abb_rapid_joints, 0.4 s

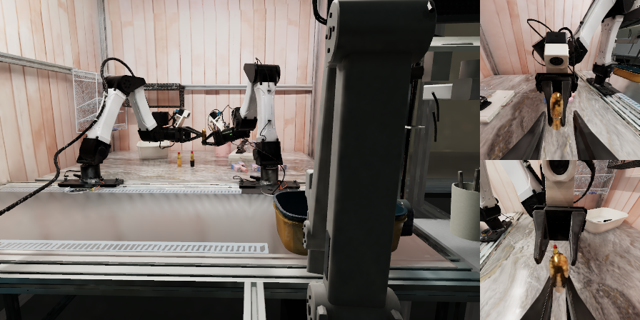R joints 19 99 42 22 -59 -30, 313 -44 112, 13 95 -28, 99 -14 -2, 19. L joints -24 119 52 66 75 -1, 314 -16 141, -16 -99 -1, -99 16 4, 40. Camera -974 -237 278, 98 3 -19, 3 -100 0
T_ROB_R: MoveAbsJ [19.2,99.0,42.3,22.3,-58.5,-29.6], vmax, fine, tool0;
T_ROB_R: g_MoveTo 18.8;
T_ROB_L: MoveAbsJ [-24.3,119.0,52.4,65.8,75.2,-1.0], vmax, fine, tool0;
T_ROB_L: g_MoveTo 40.1;

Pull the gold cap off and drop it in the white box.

T_ROB_R: MoveAbsJ [19.2,99.0,42.3,22.3,-58.4,-29.6], vmax, fine, tool0;
T_ROB_R: g_MoveTo 0.0;
T_ROB_L: MoveAbsJ [-26.4,118.6,53.5,63.5,71.9,0.5], vmax, fine, tool0;
T_ROB_L: g_MoveTo 40.5;
